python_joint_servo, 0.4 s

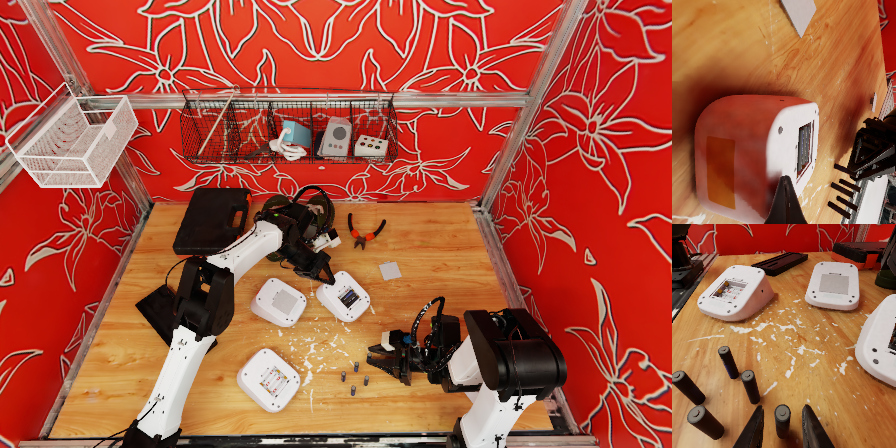R joints 4 101 12 40 -69 -47, 214 -136 39, 19 94 -29, 98 -20 1, 25. L joints -27 145 126 -63 44 5, 407 -34 66, -22 -68 -70, -50 -54 68, 0. Camera -110 -45 873, 67 0 -75, 0 -100 0
right.servo_j([0.066, 1.760, 0.210, 0.690, -1.198, -0.827])
right.gripper.move(0.025)
left.servo_j([-0.467, 2.526, 2.208, -1.106, 0.772, 0.093])
left.gripper.move(0.000)

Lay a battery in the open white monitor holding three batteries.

right.servo_j([0.064, 1.759, 0.213, 0.675, -1.186, -0.839])
right.gripper.move(0.026)
left.servo_j([-0.466, 2.554, 2.202, -1.111, 0.722, 0.099])
